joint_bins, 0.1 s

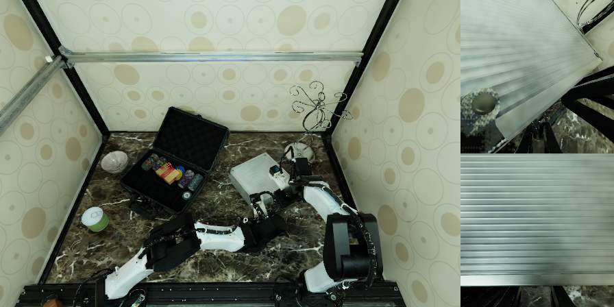R joints 3 88 54 -36 -12 -27, 329 -259 71, 32 23 -92, 51 -86 -3, 28. L joints -74 138 93 5 -39 -66, 289 -223 41, 79 -37 -49, -5 -84 55, 12. Camera -120 -54 892, 64 -1 -77, -1 -100 1

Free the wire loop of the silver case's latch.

128 128 127 129 128 128 61 128 128 128 128 128 128 0
